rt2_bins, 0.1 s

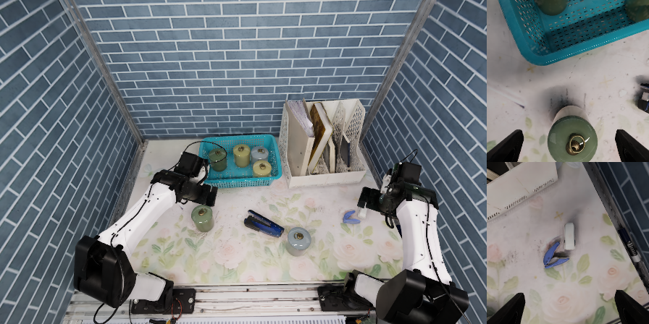R 244 -415 173, 37 -17 -91, -42 -91 0, 90. L 314 190 158, 40 -13 -91, -29 -96 1, 89. Camera -125 29 883, 63 1 -78, -1 -100 -2

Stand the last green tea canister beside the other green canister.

0 128 128 128 128 128 128 0 136 127 128 127 126 132 0
